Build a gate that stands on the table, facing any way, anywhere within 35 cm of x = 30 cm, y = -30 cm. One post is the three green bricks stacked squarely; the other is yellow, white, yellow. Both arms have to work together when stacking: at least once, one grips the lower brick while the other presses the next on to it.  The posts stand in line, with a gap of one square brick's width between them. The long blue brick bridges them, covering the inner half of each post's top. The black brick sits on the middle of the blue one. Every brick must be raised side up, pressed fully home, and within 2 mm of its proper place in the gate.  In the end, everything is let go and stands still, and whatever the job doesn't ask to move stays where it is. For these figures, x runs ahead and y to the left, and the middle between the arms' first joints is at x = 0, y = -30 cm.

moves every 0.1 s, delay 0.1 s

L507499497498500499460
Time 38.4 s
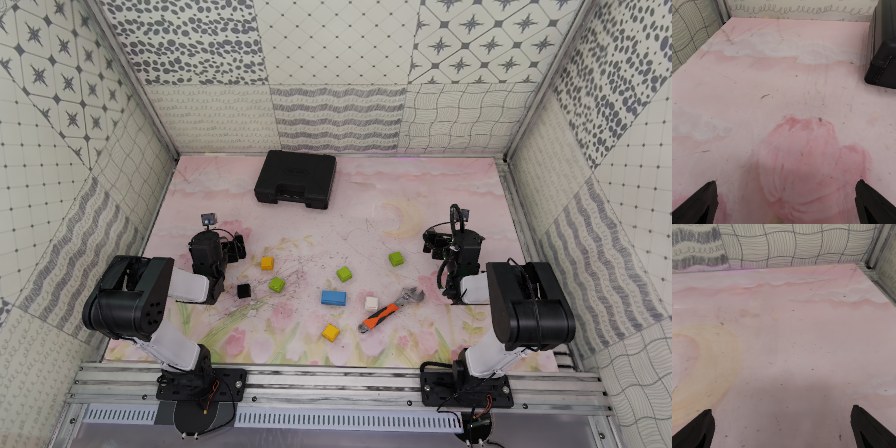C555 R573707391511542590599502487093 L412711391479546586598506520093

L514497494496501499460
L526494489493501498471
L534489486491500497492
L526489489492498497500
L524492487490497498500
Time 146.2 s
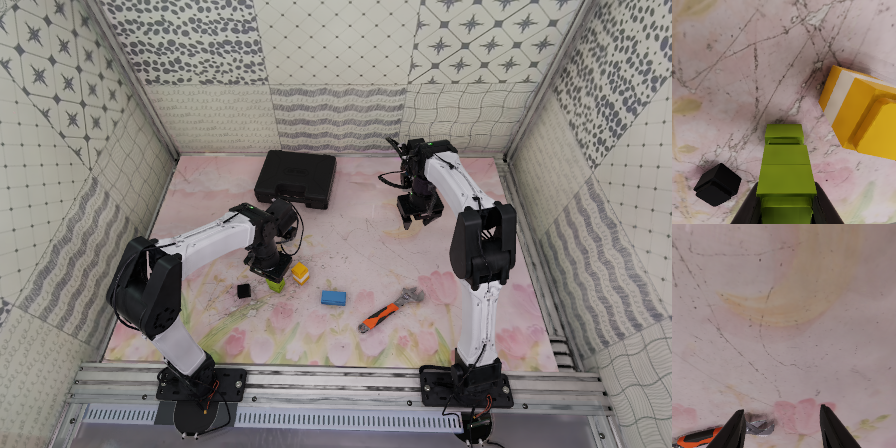C555 R549699390501600496598500520052 L455709356499600499589500455031

hold
hold
L499501501
L499501502
L499501503
L498501503
L498501503
L499501502
L499501502
L499501502
L499501502
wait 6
L501499501
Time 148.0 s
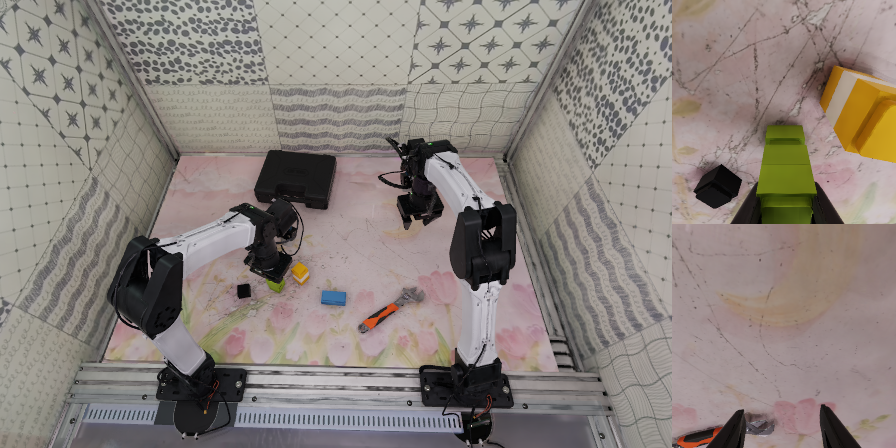C555 R549699390501600496598500520052 L454710357499600498589500455031

L501498501
L501499501
L501499501
L501499501
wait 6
L500501500
hold
L500502499
L499503499
L499503499
L499504498
L499504497
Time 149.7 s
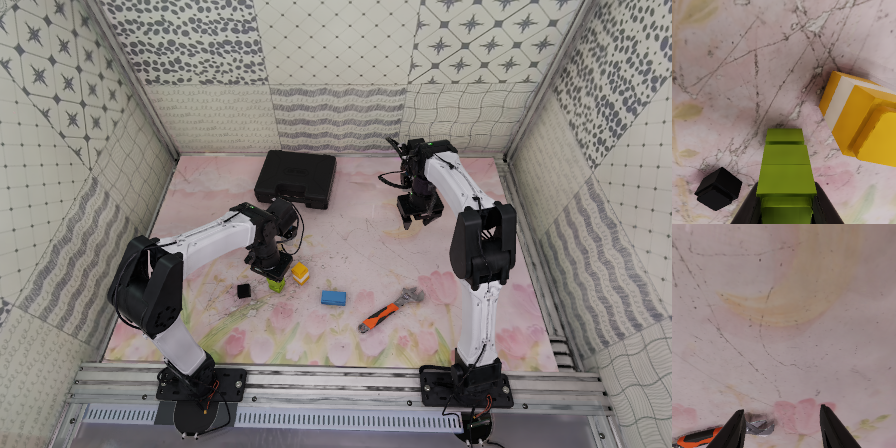C555 R549699390501600496598500520052 L455710357500600500589500455031

L498505497
L498507497
L498510496
L498513495497499501490
L497514494496499501490
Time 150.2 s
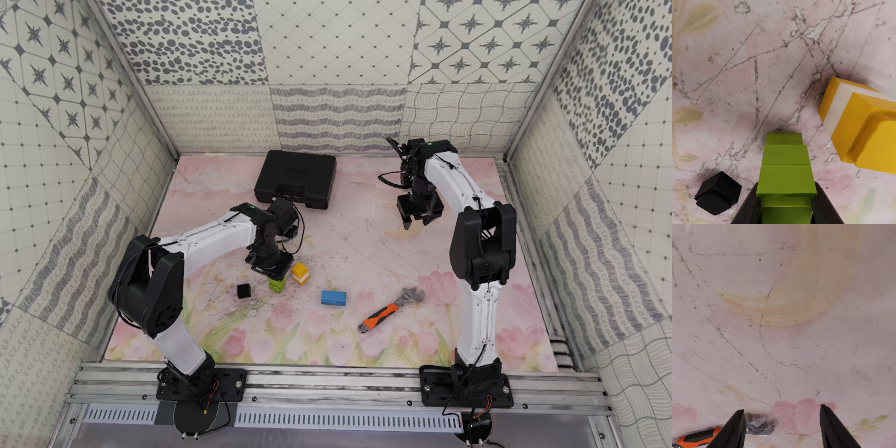C555 R549699390501600496598500520052 L455710358500600500589500455031

L497515494496499502490
L497518494496500502490
L497520494495500502490
L497521494495500502490
L497521494495499502490
L497521494495499502490
L497521494495500502490
L497521494495500502490
L497521494495500502490
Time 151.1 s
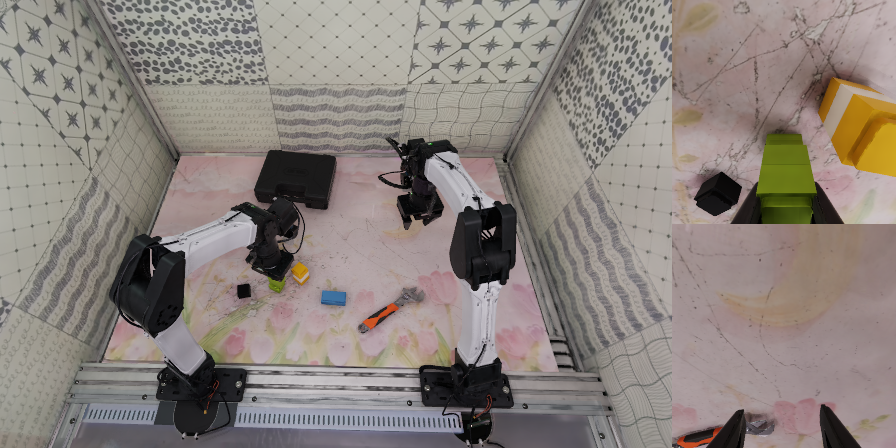C555 R549699390501600496598500520052 L455710358500600500589500455031

L497521494496499502490
L497521494496499502490
L497521494496499502490
L497514494497500501490
L497507494499500500490
L498501494
L498495493
L501490494
L505486495
L504487496
L502492496
L497498494
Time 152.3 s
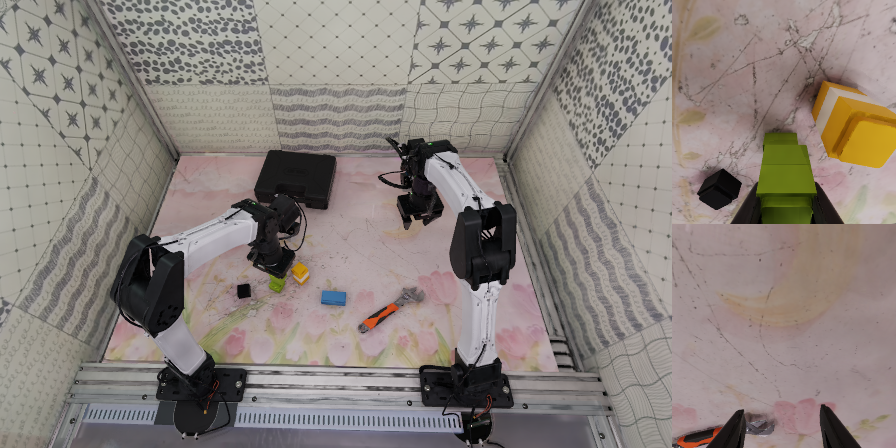C555 R549699390501600496598500520052 L457708359500600501589500454031

L495501494
L494502494
L494503493
L494504493
L493505493
L494504493
L495503494
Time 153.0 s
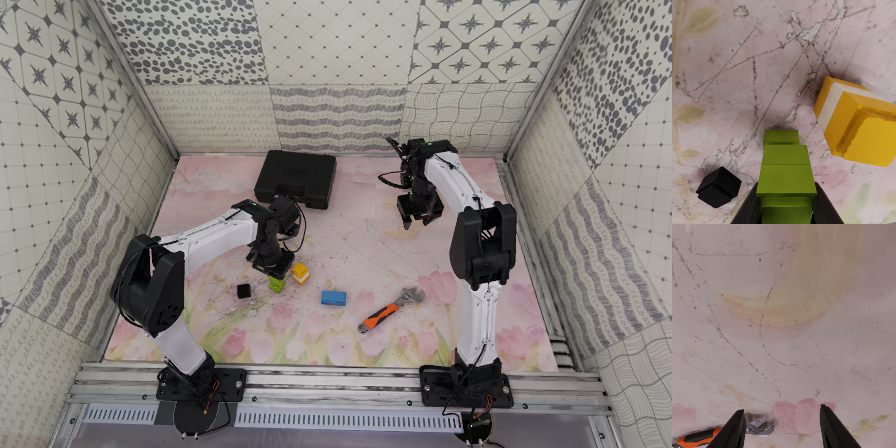C555 R549699390501600496598500520052 L456709358499600499589500455031

L496501495
L497500495
L497500495
L497500495
L497500495
L498499497
L500497499
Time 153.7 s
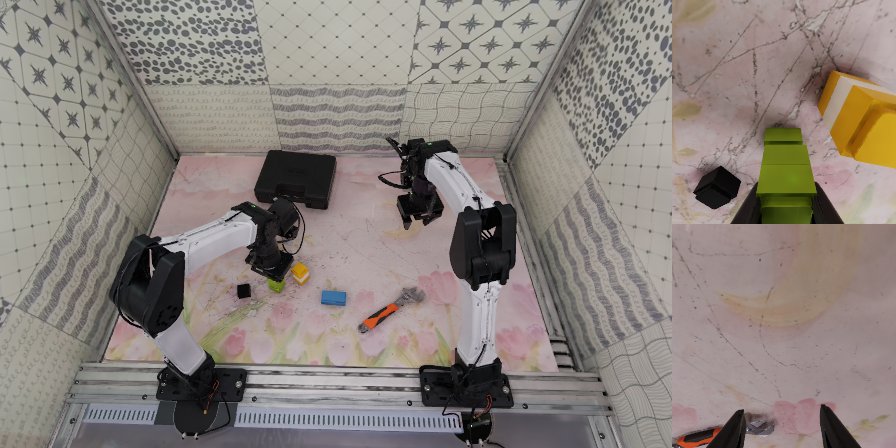C555 R549699390501600496598500520052 L455710357499600499589500455031

L501498500
hold
hold
hold
L500501500
L499501500
L499502500
L499502500
L499502499
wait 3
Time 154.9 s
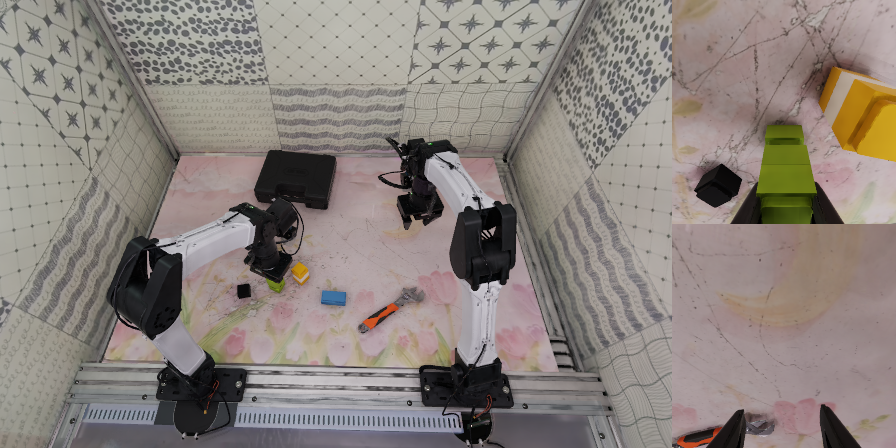C555 R549699390501600496598500520052 L454710357499600499589500455031

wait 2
L500501500
hold
L500502501
L500502501
L500502500
L500503500
L500503500
L500503500
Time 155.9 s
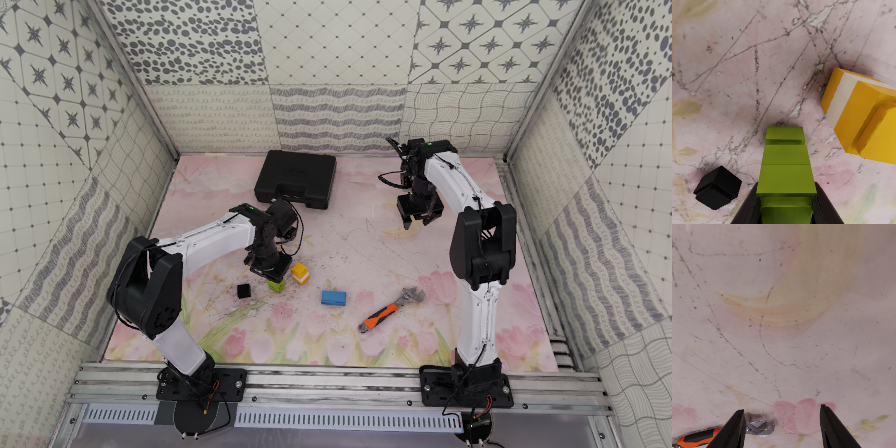C555 R549699390501600496598500520052 L454710357499600499589500455031

L500503500
L500504500
L500505500
L500507500
L500510500498500501490
L500513500
L500514500
L500517500497500502490
L500519500496500502490
L500520500496500502490
L500520500496500502490
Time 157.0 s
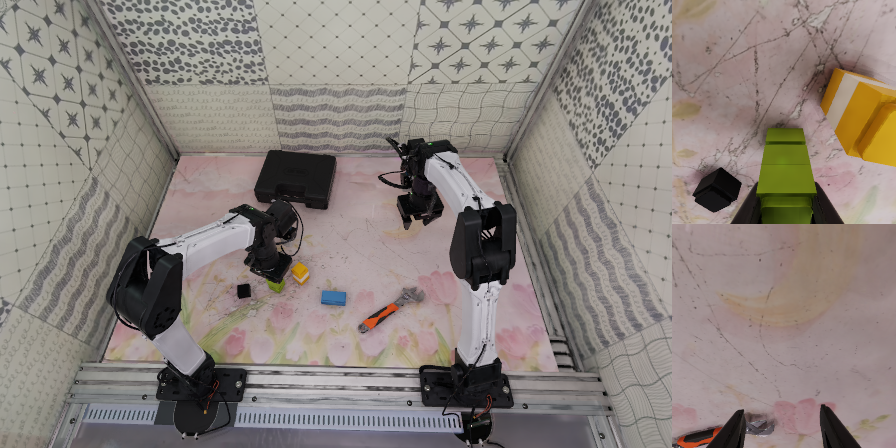C555 R549699390501600496598500520052 L454711357499600499589500455031

L500518500497500502490
L500516500497500502490
L500516500497500502490
L500516500497500502490
L500516500497500502490
L500516499497500502490
L500516500497500502490
L500505499498500501490
L501494500500500500490
L505480508500505500490
L509466517500510500490
L515465530500514500490
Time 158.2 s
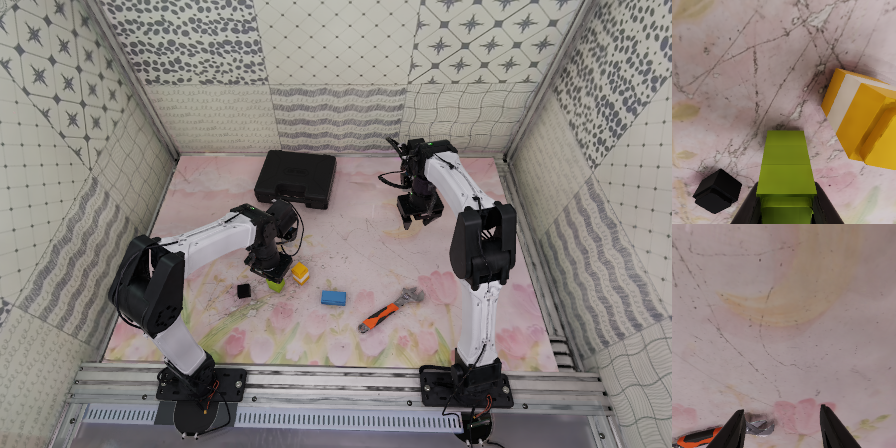C555 R549699390501600496598500520052 L457704361501600502587500451031

L516478533498515501490
L508497518495512503490
L505507512493511504490
L506506512495510503490
L507503514497508502490
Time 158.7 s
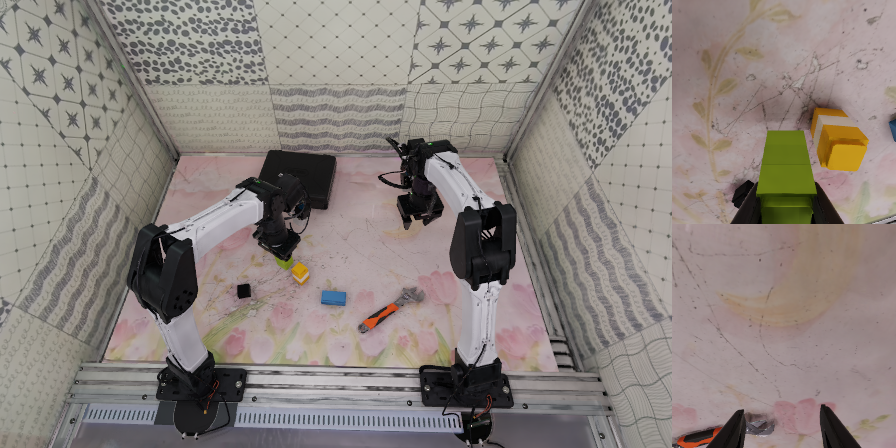C555 R549699390501600496598500520052 L461701370501600501580500440031

L507507513498507502490
L505510510497506502490
L502514507497505502490
L499515504497503501490
L498512502
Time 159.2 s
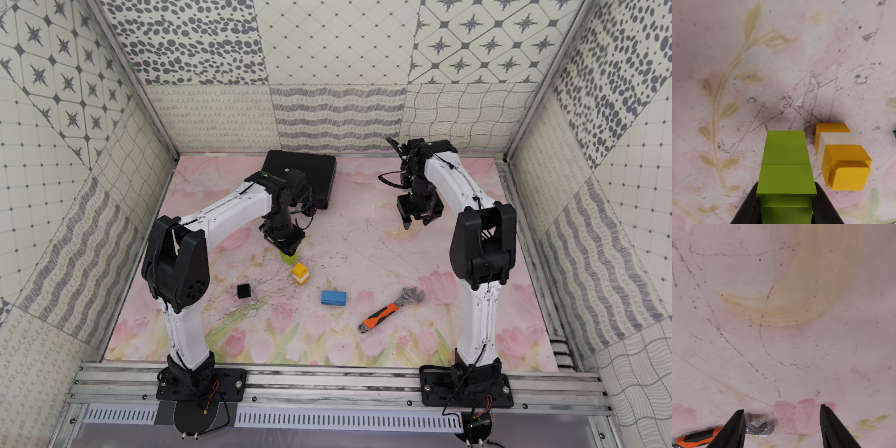C555 R549699390501600496598500520052 L462703373500600500576500435031

L497513500
L498514498
L499513498
L499512499
L500510500
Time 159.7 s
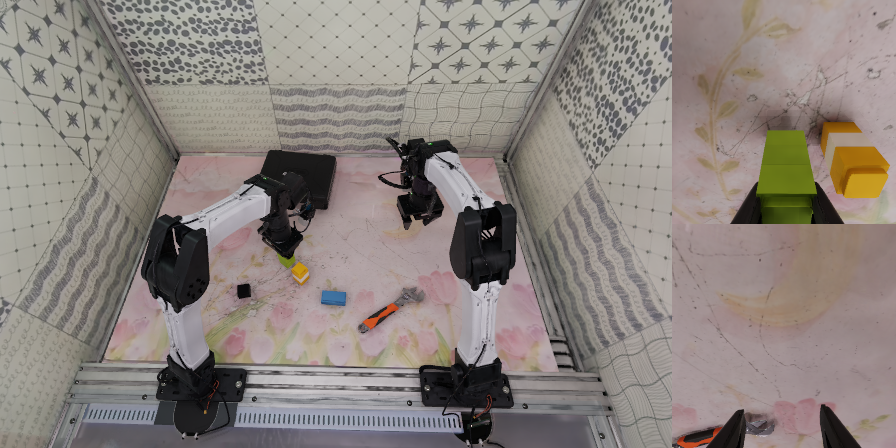C555 R549699390501600496598500520052 L461706373499600499575500434031

L499510500
L499509500
L500507500
L501505500
L502504500
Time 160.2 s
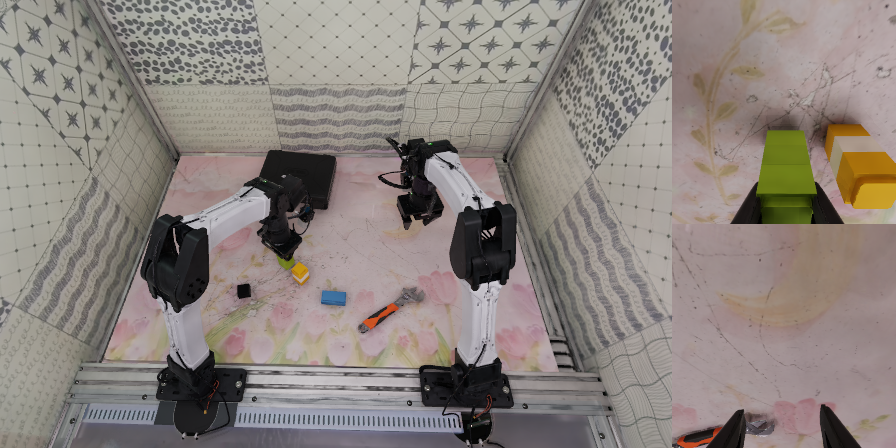C555 R549699390501600496598500520052 L460708373499600499575500434031

L501503500
L501503500
L501503499
L501503499
L501503499
L501503499
L501503500
L501503500
L500502500
L500501500
hold
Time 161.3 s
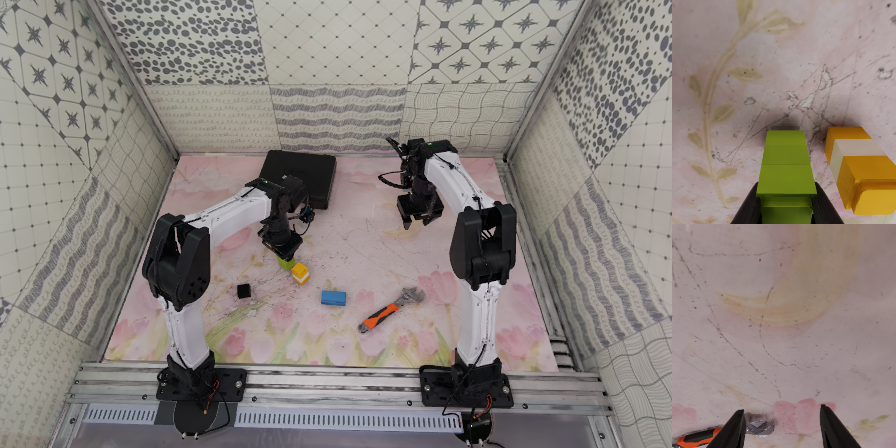C555 R549699390501600496598500520052 L460709372499600498575499434031

hold
L499500501
L497501501
L496502501
L495504501
L495505500
L495505500
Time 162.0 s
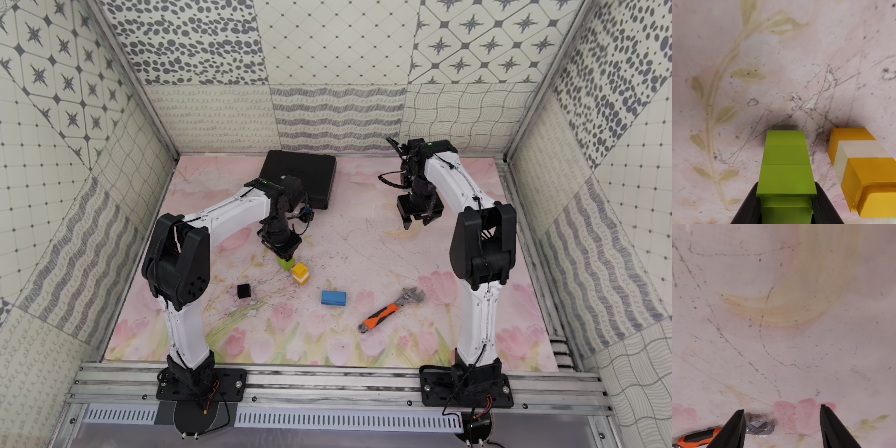C555 R549699390501600496598500520052 L459710373499600498575499434031

L497504500
L498503500
L499502500
L499502500
L498502499
